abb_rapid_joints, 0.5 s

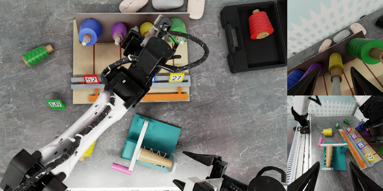R joints 27 34 32 -35 -34 -31, 151 -121 188, 33 80 -51, 94 -31 12, 70. L joints -41 131 103 -12 -25 3, 513 -35 112, 81 -11 -58, -35 -88 -31, 76. Camera 278 -4 719, 10 -3 -99, 0 -100 3
T_ROB_R: MoveAbsJ [26.9,34.2,32.1,-35.1,-33.7,-31.0], vmax, fine, tool0;
T_ROB_R: g_MoveTo 70.0;
T_ROB_L: MoveAbsJ [-40.9,131.3,103.3,-11.7,-25.1,3.3], vmax, fine, tool0;
T_ROB_L: g_MoveTo 75.7;

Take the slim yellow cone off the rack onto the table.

T_ROB_L: MoveAbsJ [-40.7,134.0,105.0,-10.9,-24.8,4.2], vmax, fine, tool0;
T_ROB_L: g_MoveTo 0.0;
